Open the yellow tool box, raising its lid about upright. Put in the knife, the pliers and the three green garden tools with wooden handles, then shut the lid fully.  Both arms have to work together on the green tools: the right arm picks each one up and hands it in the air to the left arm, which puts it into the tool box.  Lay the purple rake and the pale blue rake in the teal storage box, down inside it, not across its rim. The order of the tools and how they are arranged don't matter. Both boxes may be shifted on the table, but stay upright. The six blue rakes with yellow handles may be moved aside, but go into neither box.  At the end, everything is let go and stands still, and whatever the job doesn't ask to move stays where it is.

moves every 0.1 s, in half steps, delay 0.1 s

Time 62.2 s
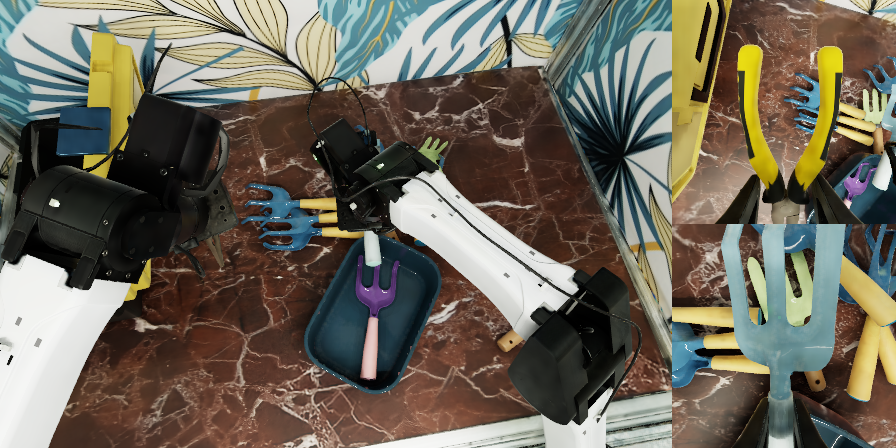C567 R511665322506595531600493500018 L454621309492587549594489533036

R503456466520532501490 L458382496531508506490
R507456467520534501490 L457384492531510506490
R511460453518538499490 L452374493533510507490
R509460463516530498490 L464396495530510504490
R512460459516534498490 L457404492528512504490
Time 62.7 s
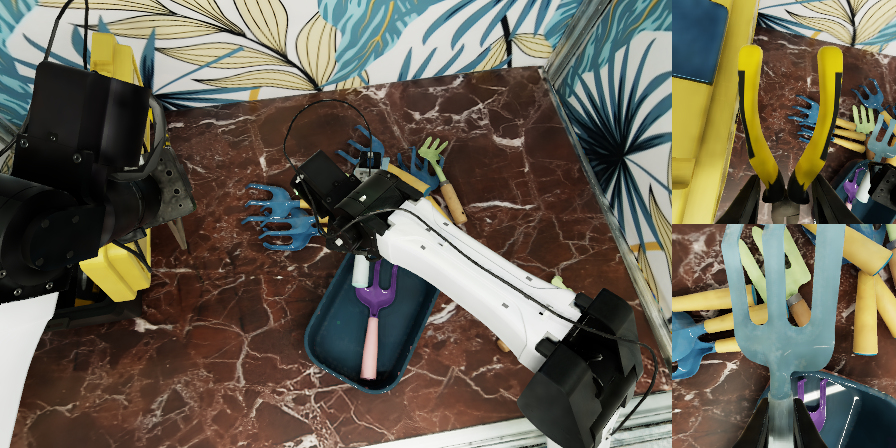C567 R509664315511594534599494485018 L447606309492581558595488530036

R517462452517538496490 L447418492522514505490
R518462446515540496490 L441418492522514503490
R516462442515540496490 L430422494524516503490
R518460444517540496490 L430448496516518502490
R522462445517542496490 L426460494514520504490
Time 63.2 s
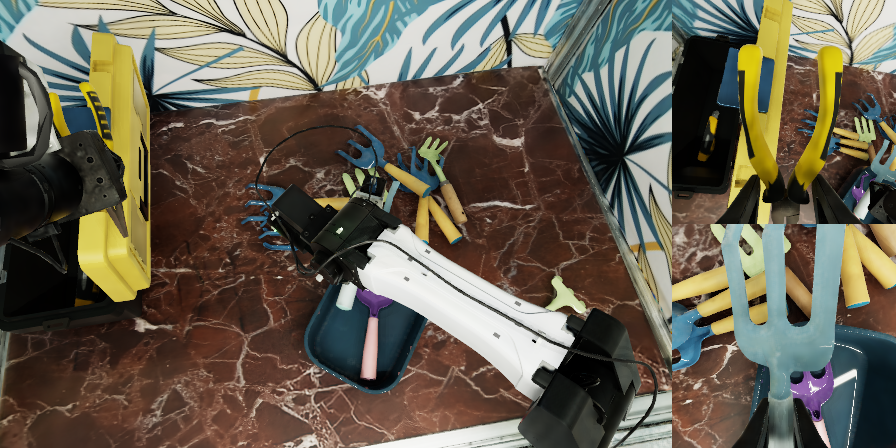C567 R506663305517592534594495465018 L433597308493578562595487527036

R524464459515532494490 L450458495516518502490
R524466459515532494490 L456462496516520502490
R525468455515534494490 L452468495516522502490
R523470449515536494490 L444472496514522502490
R521490454513530494490 L441490502512518502490
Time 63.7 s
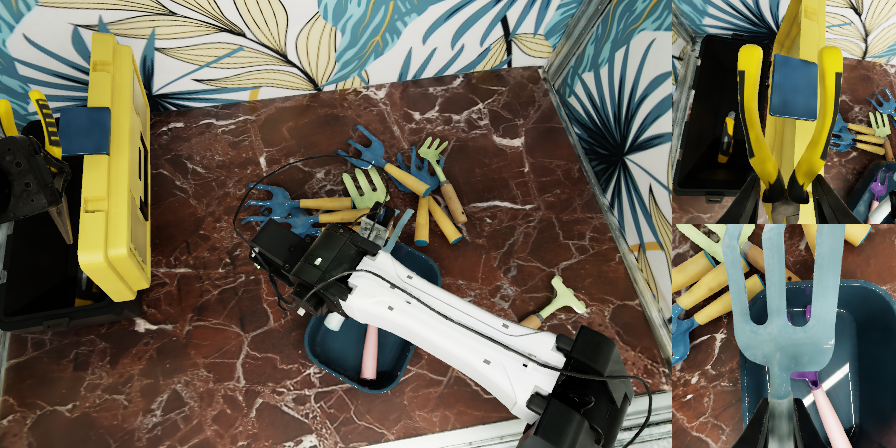C567 R505662295524591533584497447018 L418600307496581559596487524036

R523508465511524493490 L454506508510520501490
R526520475511520492490 L467524516506520501490
R518528484511514495490 L473526520506520501490
R505532491510508497490 L472522526510518501490
R501540494508502499490 L471532532508516501490
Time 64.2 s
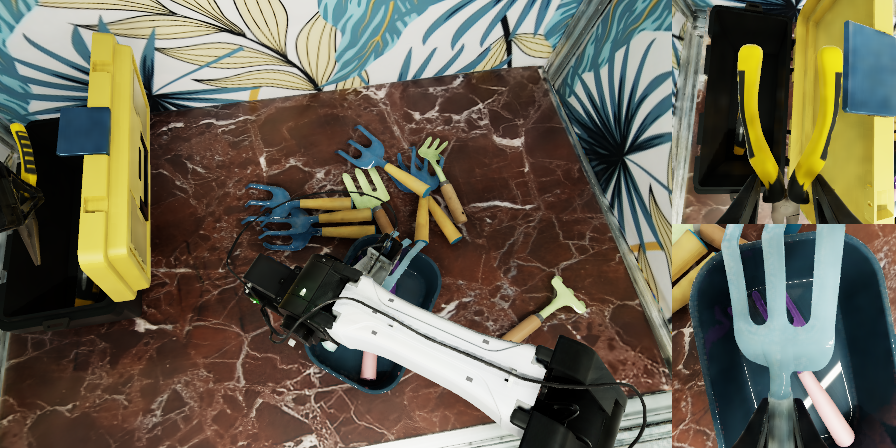C567 R507669287530591529576496435018 L406611305502587550597486522036

R498528500508500499490 L479522531510514501490
R491524491504498499490 L481530536508514501490
R483518479502498500490 L483540536506514499490
R476522468500498500490 L479556537502514498490
R486518472 L483542534504512499490
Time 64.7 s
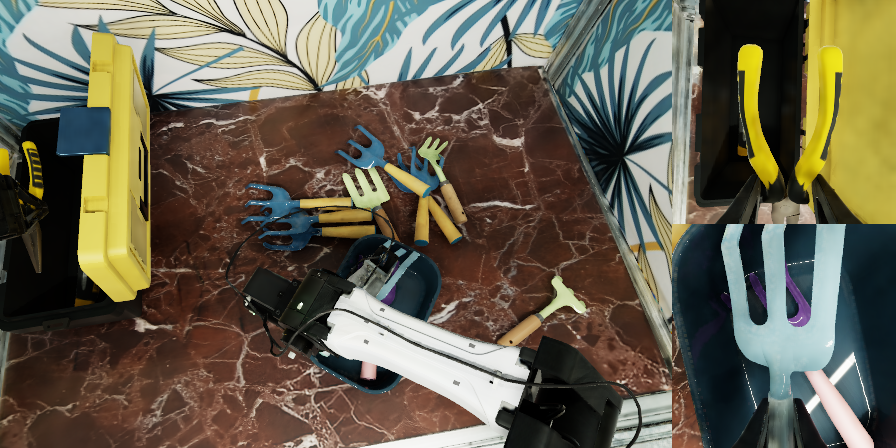C567 R503674285526592530576500435018 L401624307506590543597484520036

R488518470496500497490 L487544535504512499490
R485516466494500499490 L491546535504512499490
R480518459494500501490 L491560535503510496490
R481514465 L491548533505510497490
R486514472492500503490 L494552531503510496490
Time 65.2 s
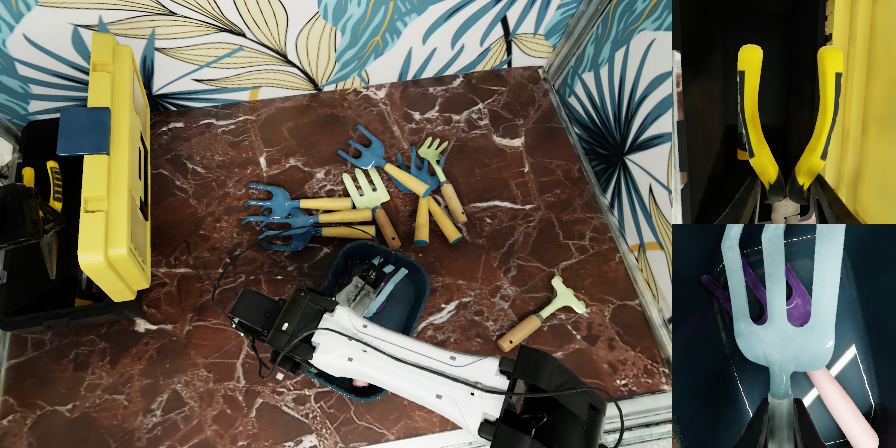C567 R500677280525593527576499435018 L398636309510593535597483519036

R489516478489500505490 L496552530503510496490
R491520480487500506490 L496564530501510496490
R494518485489498505490 L496552526503510496490
R502518488490498503490 L499556520501508496490
R507516493492498503490 L504558517501508494490
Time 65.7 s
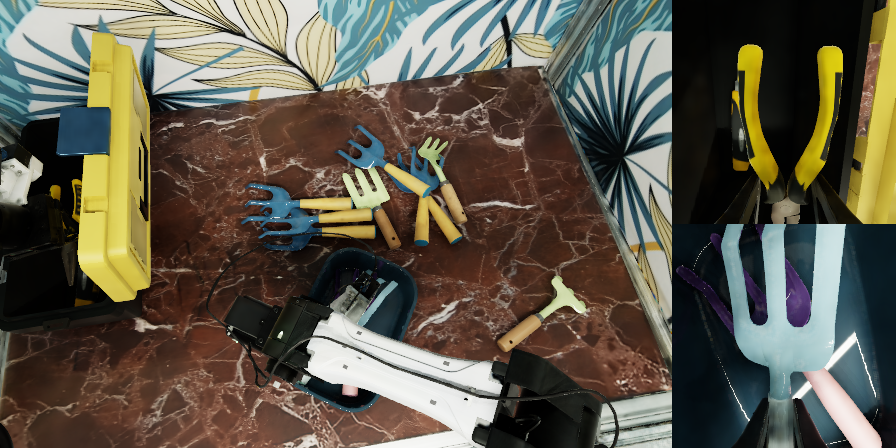C567 R496679276519596521575500434018 L397650310514596526596481519036

R509516495492498503490 L508568513499510494490
R508510497494496501490 L508554513501510494490
R506502499 L508558511501508494490
R508498499 L510556512501508494490
R510498497 L511560510501508494490
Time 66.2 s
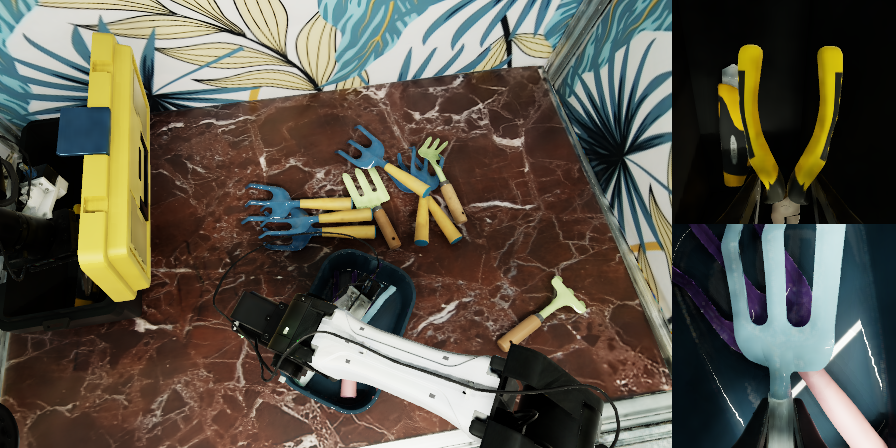C567 R496682276516597517575499434018 L397664309517597518596479520036

R510498497 L511554510501508494490
R511496495 L511544510503508494490
R511496495 L510532512507508495490
R511496495 L510526514508508497490
R510496497 L510524512508508497490
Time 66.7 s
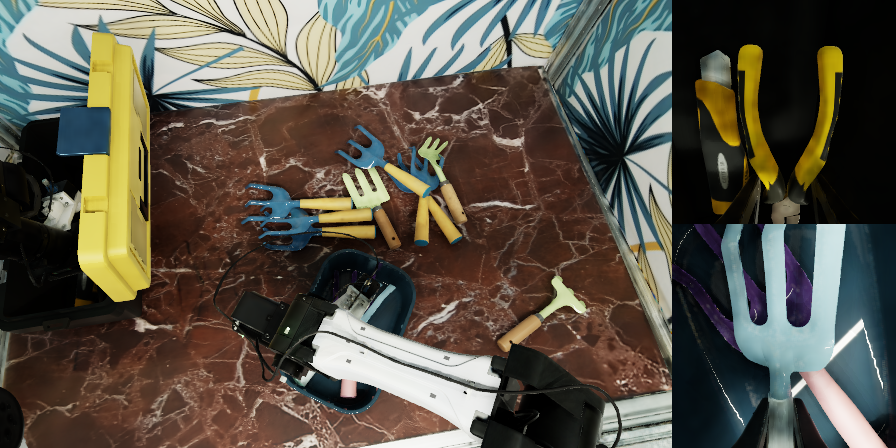C567 R496682276515597518576500435018 L398674308520597513595478520036

R510496497 L510520514508506497490
R508496497 L510518512507506497490
R507496497 L510512512507506497490
R507496497 L510512512508506497490
R506496499 L511514510508506497490
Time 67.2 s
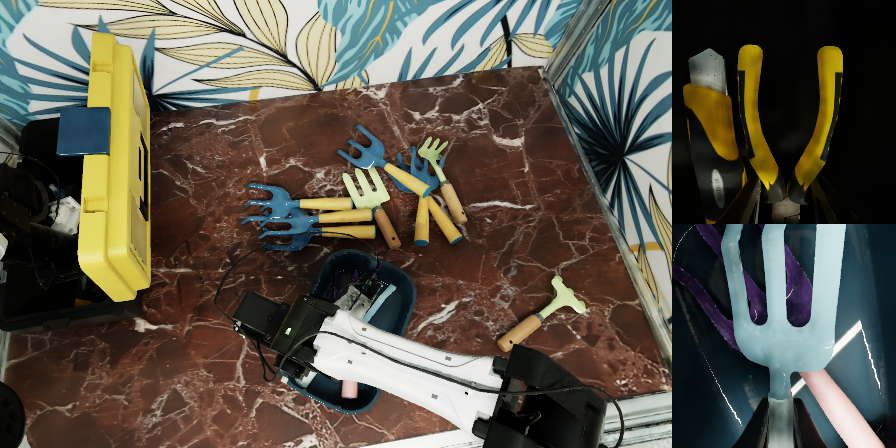C567 R496682276516597517576499436018 L398678308520597512595478520036

R504498501 L511514510508506497490
L510508512508506497490
L510502512508506497490
L510500512508506497490
L511500510507506497490
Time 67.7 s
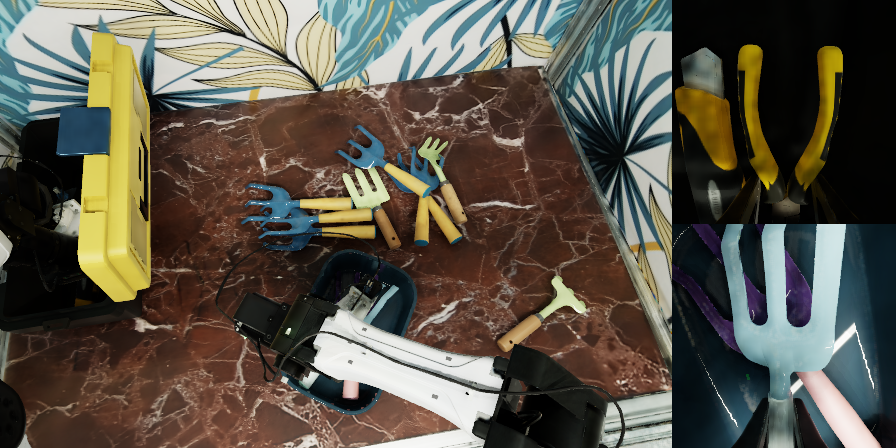C567 R497682275517597517576498436018 L398681309520597513595478520036

L511500508507506497490
L511500508507506497490
L511498508507506497490
L507496507504504499490
L503492507
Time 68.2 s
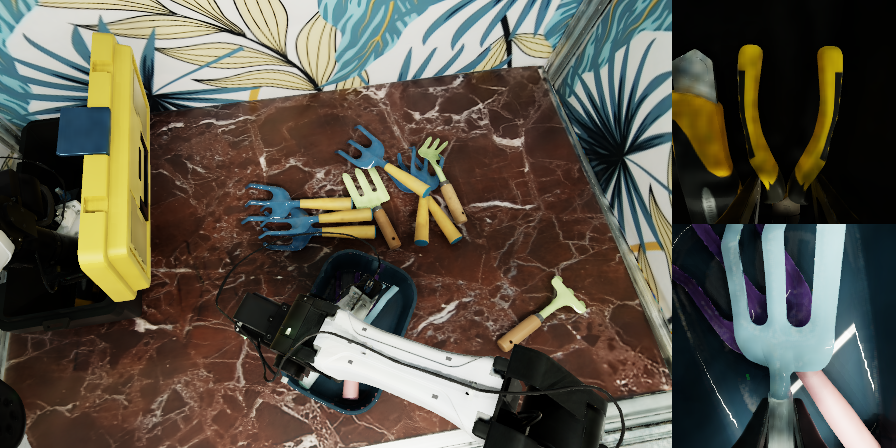C567 R497682275517597517576497436018 L399681309522597514595476518036

L501494504
L500494502
L500494502
L500494502
L500494502
L500494502
L500494502
L500494502
L500494502
L500494502
L500494502
L500494502
L498494502
L500494502
L498494502
L498496502
L498496502
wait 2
R498498502500500500516 L500498500500500500516
R500498502500500500516 L500496500502500500516
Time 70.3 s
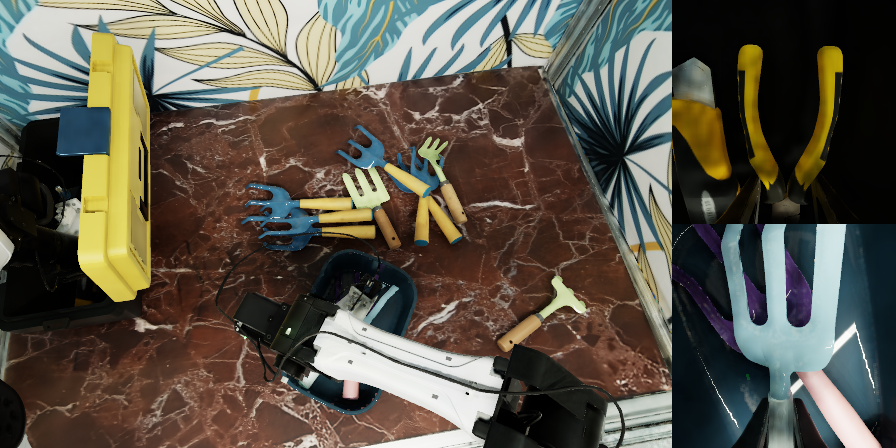C567 R497682275517597517576498436018 L399681310522596515595476517036

R500498500500500500514 L500498500502500500515
R502502498
R502488498500494498500 L501492496
R504474499498490498500 L501480494
R504438499498474498500 L497438492501500496500
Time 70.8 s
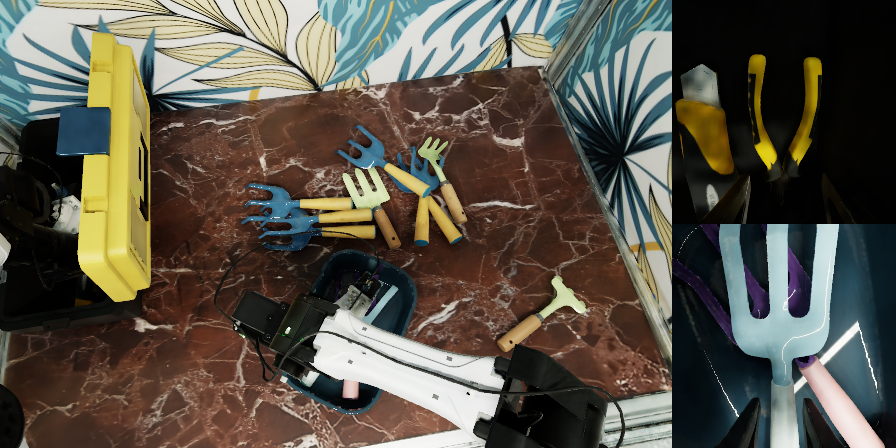C567 R496681276516597517577499436032 L399679310521596517596476517051

R504404499498462500500 L494402487505498495500
R512384504498450500500 L491374479512498490500
R519382511498444500500 L488362468514496486500
R533422525495446495500 L495380463514496484500
R543464536493450491500 L509404465510496483500
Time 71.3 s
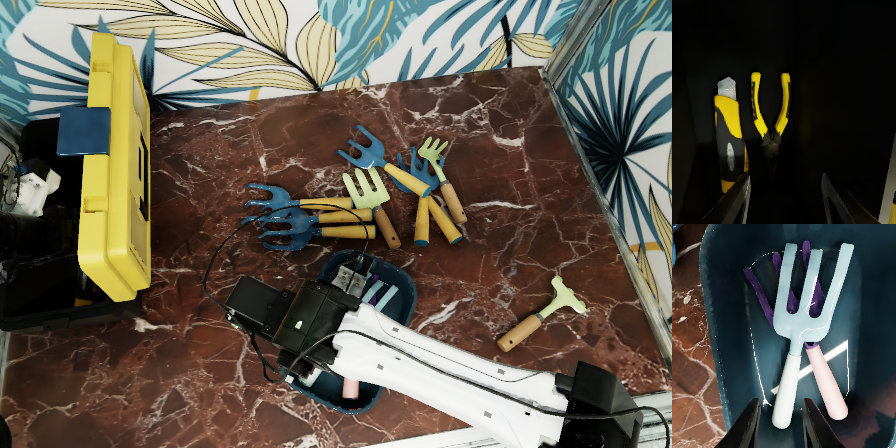C567 R495661279507597522591503458032 L396654310523593529594472516051

R546492545493452491500 L525422469508498483500
R529502526493462495500 L521454479504500484500
R526506530494460499507 L521450483506498485500
R525510540493458503507 L521442483508496485500
R527512550493456503500 L521430483510494485500
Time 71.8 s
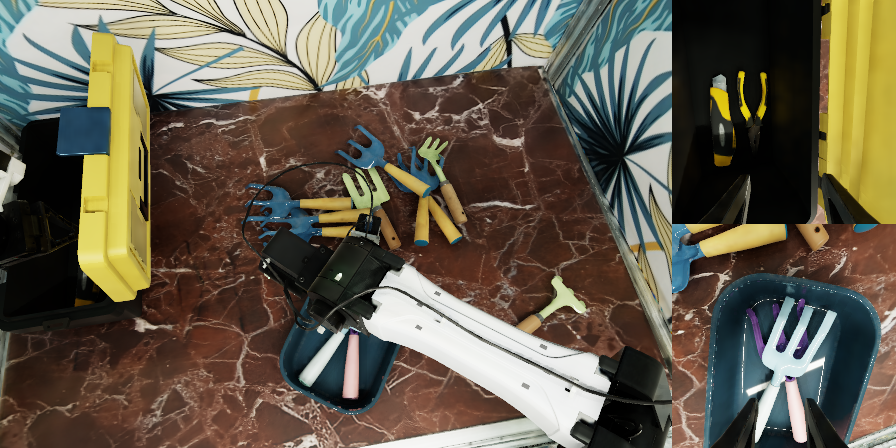C567 R504661288509597521597496478038 L400641306530589535592464514051

R531514563495454505500 L516434486510494487500
R527514564495450507500 L512448488508494489500
R522516558495450507500 L507470491504494488500
R520514559495448507507 L503492492499494490500
R519518563495448507507 L499500496497494492500
